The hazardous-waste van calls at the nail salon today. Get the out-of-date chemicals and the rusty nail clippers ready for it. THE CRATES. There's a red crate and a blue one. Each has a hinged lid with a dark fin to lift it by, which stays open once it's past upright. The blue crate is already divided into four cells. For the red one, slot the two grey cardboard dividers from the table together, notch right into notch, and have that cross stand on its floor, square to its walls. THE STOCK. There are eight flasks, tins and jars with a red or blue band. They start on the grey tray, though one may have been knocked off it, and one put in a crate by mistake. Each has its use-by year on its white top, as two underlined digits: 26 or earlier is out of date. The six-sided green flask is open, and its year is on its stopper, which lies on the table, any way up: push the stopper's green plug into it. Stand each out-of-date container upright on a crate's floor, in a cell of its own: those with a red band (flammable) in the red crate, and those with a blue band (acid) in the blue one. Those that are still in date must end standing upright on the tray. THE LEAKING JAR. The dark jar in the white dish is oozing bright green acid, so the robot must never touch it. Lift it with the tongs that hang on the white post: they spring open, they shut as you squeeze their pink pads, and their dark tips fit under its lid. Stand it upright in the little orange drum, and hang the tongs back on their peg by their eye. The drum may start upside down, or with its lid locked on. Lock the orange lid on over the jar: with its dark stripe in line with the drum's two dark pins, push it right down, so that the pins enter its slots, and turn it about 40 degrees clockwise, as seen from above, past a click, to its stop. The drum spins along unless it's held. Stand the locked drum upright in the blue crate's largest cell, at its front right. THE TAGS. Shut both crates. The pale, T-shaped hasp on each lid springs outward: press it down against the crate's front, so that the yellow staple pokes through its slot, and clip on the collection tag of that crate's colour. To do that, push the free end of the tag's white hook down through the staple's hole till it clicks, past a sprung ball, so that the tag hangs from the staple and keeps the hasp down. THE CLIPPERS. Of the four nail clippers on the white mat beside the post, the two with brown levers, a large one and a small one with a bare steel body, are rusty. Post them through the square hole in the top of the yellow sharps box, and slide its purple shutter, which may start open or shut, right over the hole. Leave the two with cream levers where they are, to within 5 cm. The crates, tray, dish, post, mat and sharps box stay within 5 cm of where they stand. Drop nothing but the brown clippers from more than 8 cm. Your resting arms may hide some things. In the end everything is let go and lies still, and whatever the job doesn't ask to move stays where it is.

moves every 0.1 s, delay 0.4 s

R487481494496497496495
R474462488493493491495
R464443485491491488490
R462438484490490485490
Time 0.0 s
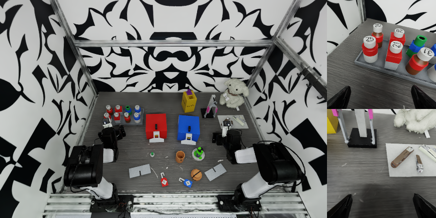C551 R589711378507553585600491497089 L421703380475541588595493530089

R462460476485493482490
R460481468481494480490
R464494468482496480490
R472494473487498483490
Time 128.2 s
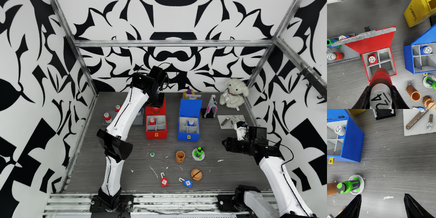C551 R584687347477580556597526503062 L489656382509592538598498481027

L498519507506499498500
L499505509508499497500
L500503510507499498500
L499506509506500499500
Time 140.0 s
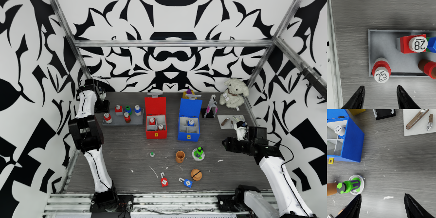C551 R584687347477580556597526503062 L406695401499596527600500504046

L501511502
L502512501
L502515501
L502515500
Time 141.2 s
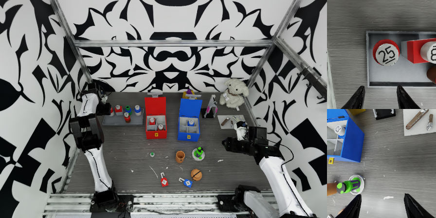C551 R584687347477580556597526503062 L405703403499596527600500504046

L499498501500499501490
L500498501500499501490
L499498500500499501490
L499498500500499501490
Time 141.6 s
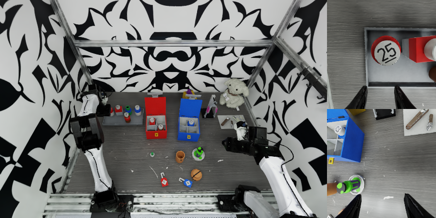C551 R584687347477580556597526503062 L406705402499597526600500504036

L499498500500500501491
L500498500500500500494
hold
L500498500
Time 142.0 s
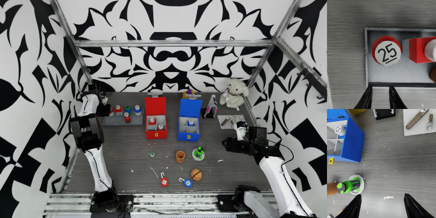C551 R584687347477580556597526503062 L406705402499597526600500505021

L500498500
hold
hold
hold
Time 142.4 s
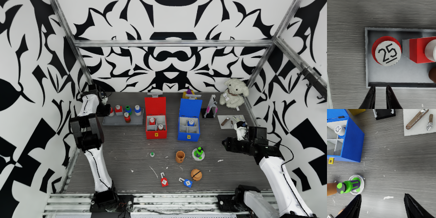C551 R584687347477580556597526503062 L406705402499597526600500505014

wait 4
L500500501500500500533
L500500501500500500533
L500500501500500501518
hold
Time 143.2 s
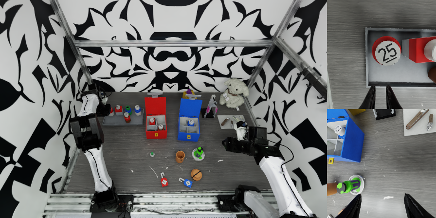C551 R584687347477580556597526503062 L406704402499597526600500505014

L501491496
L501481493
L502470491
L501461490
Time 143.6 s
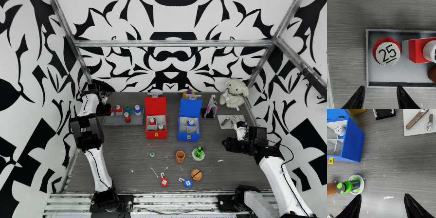C551 R584687347477580556597526503062 L406704403499596526600500505046

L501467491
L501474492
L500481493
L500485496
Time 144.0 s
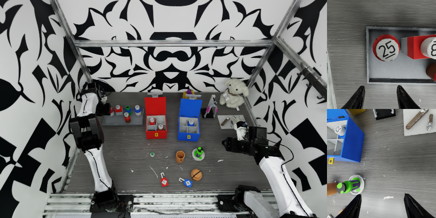C551 R584687347477580556597526503062 L406701401499597524600500505046

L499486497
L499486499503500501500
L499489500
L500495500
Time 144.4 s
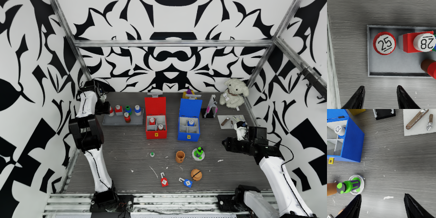C551 R584687347477580556597526503062 L406697400499597523600500505046

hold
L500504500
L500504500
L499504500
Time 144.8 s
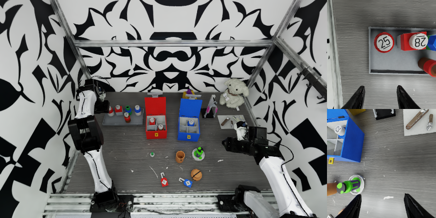C551 R584687347477580556597526503062 L406693399498597526600500505046

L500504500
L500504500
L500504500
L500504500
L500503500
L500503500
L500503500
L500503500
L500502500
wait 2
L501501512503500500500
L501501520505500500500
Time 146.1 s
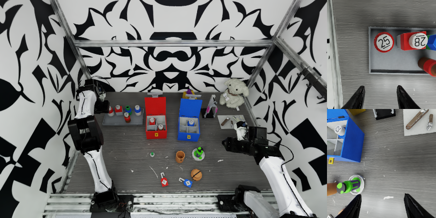C551 R584687347477580556597526503062 L406693399498597526600500505046

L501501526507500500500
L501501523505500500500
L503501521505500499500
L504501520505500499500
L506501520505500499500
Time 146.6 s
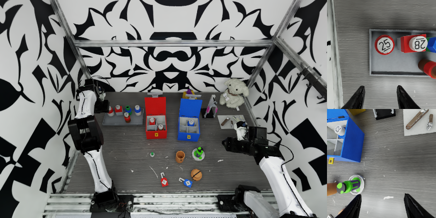C551 R584687347477580556597526503062 L406693401498596528600501505046

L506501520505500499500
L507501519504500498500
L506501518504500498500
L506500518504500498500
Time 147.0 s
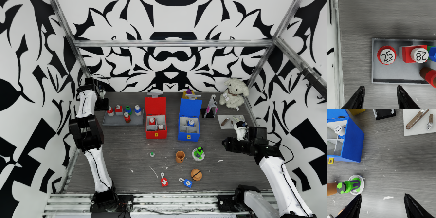C551 R584687347477580556597526503062 L405693406496595532600502505046

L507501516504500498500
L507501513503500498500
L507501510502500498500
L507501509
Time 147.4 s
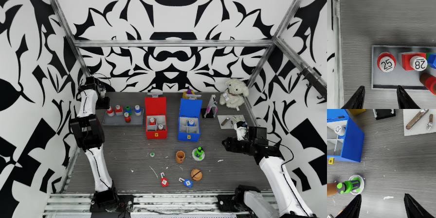C551 R584687347477580556597526503062 L405693409496594535600503505046

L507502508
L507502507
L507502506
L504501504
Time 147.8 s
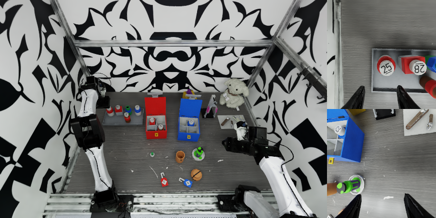C551 R584687347477580556597526503062 L405693411496593536600503505046

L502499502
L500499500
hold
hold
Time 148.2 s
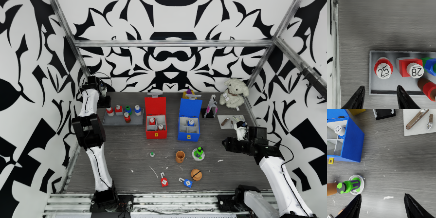C551 R584687347477580556597526503062 L406694413497593537600501505046

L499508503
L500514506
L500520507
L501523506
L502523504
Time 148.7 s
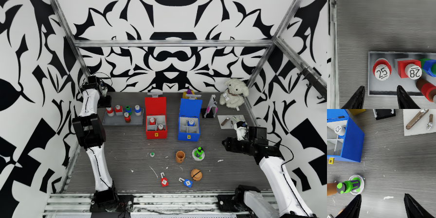C551 R584687347477580556597526503062 L407694413497593537600501505046

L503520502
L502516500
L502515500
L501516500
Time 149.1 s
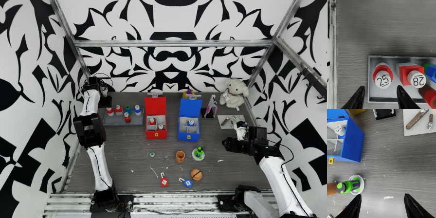C551 R584687347477580556597526503062 L406697416497592539600501506046

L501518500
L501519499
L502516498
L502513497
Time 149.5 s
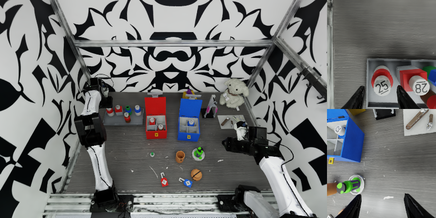C551 R584687347477580556597526503062 L406699417497592539600501505046

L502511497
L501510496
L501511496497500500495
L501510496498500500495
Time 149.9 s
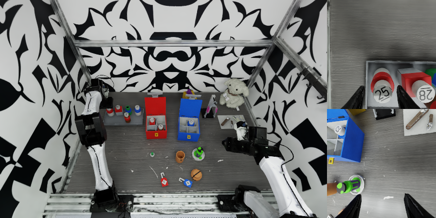C551 R584687347477580556597526503062 L406702418497592539600501506046

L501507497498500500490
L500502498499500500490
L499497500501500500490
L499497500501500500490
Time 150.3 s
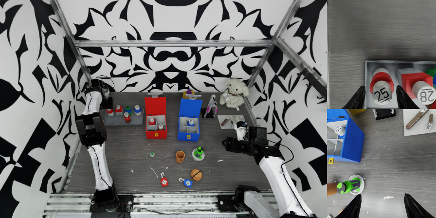C551 R584687347477580556597526503062 L407703418497592539600501505043

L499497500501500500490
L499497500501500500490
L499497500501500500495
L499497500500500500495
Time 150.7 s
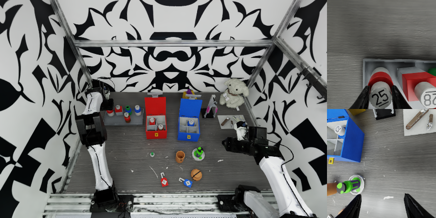C551 R584687347477580556597526503062 L407705417498593537600500505030

L499497500500500500495
L499497500500500500505
L499497500
L499497500
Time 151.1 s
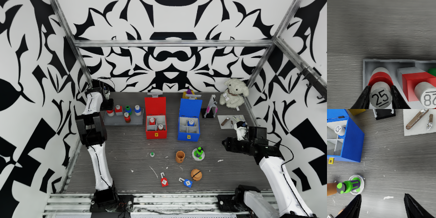C551 R584687347477580556597526503062 L407705417498593537600500505029

L499497500
L499497500
L499497500
L499497501
L499498502
L500499502
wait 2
